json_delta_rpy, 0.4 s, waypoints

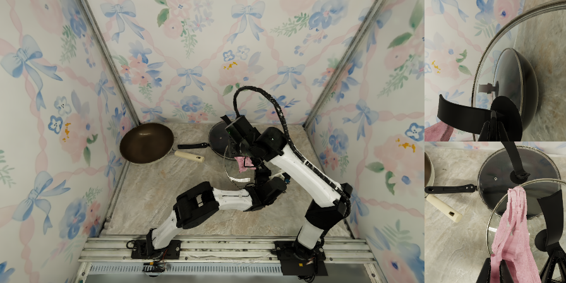R 318 -25 315, 62 14 -77, 15 -99 -6, 8. L 323 -154 176, 98 -7 -16, -17 -13 -98, 6. Camera -118 78 882, 63 -1 -77, 1 -100 1

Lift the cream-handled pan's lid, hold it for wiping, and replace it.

{"right": {"position": {"x": -1.1, "y": 16.3, "z": -49.8}, "rotation": {"roll": -2.4, "pitch": 1.6, "yaw": -6.5}, "grip": 0.00}, "left": {"position": {"x": 7.3, "y": 25.3, "z": 0.1}, "rotation": {"roll": 3.1, "pitch": -1.8, "yaw": 6.6}, "grip": 0.00}}
